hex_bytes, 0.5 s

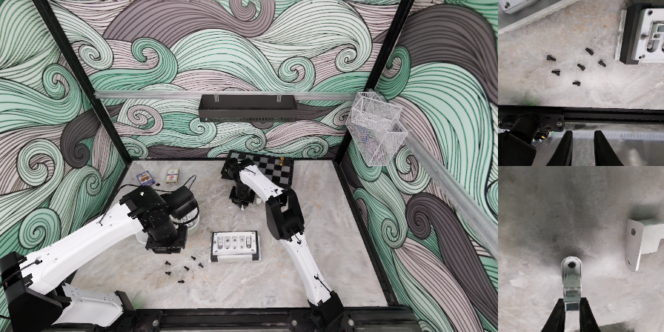R -19 818 544, -1 100 0, 97 1 -22, 14. L -218 654 278, 0 100 1, 100 0 4, 21. Camera 854, 1 72 69, 100 -1 0

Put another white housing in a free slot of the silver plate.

81C8177B37FE8003A2FFF800800800800800800C78
